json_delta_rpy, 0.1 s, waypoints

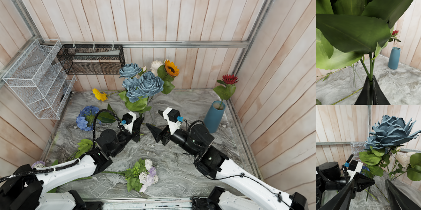R 243 -43 374, 64 77 6, 77 -64 0, 70. L 313 20 273, 79 -62 1, -62 -79 -5, 6. Camera -117 -42 901, 63 -2 -77, -3 -100 0

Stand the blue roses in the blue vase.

{"right": {"position": {"x": 0.2, "y": -1.2, "z": 1.8}, "rotation": {"roll": 0.1, "pitch": -0.1, "yaw": -0.5}}, "left": {"position": {"x": -3.6, "y": 3.3, "z": 45.4}, "rotation": {"roll": -7.6, "pitch": -7.4, "yaw": 0.5}, "grip": 0.00}}
